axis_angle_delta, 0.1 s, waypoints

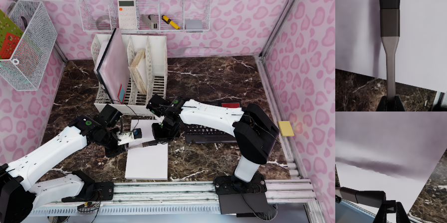R 172 8 96, -12 34 -93, 15 -92 -36, 12. L 147 154 98, 2 -29 -96, -98 -19 3, 10. Camera -137 -27 875, 50 0 -87, -4 -100 -2

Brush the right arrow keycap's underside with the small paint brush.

right position: 0.2 0.7 1.7; rotation: 0.91 -0.39 0.17 5.0; gripper: 0.7
left position: 0.3 -0.2 1.3; rotation: -0.57 -0.82 -0.11 1.4; gripper: 0.0
